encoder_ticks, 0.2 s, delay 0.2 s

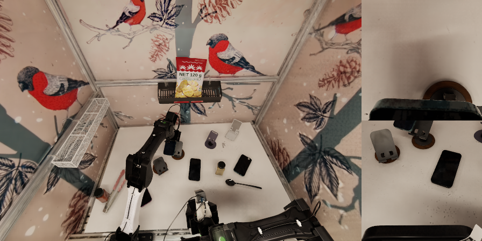R joints 99 89 78 -71 55 82, 96 0 231, 79 19 -58, 21 -98 -2, 72. L joints -21 133 129 -60 -4 -7, 515 112 140, 41 -9 -91, -23 -97 -1, 71. Camera -59 63 893, 69 -1 -72, -3 -100 -1
3169,3064,2934,1241,2668,2986,72,1807,3566,3515,1362,2007,1966,71

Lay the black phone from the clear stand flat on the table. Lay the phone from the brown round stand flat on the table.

3089,2992,2896,1276,2537,2813,57,1870,3478,3469,1277,2047,2046,57
